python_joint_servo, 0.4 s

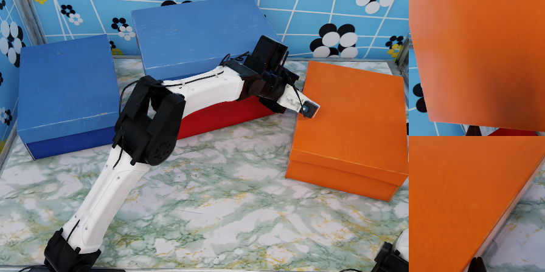R joints -37 100 60 -25 -45 -48, 370 -442 92, 67 37 -65, 40 -91 -11, 0. L joints -43 140 121 -18 15 90, 454 -181 119, 38 -71 -59, -44 42 -79, 0. Camera -262 38 791, 65 2 -76, 2 -100 0
right.servo_j([-0.654, 1.744, 1.051, -0.437, -0.781, -0.840])
right.gripper.move(0.000)
left.servo_j([-0.755, 2.445, 2.119, -0.313, 0.260, 1.577])
left.gripper.move(0.000)

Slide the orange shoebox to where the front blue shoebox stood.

right.servo_j([-0.587, 1.510, 0.847, -0.434, -0.814, -0.830])
left.servo_j([-0.785, 2.481, 2.198, -0.399, 0.352, 1.582])
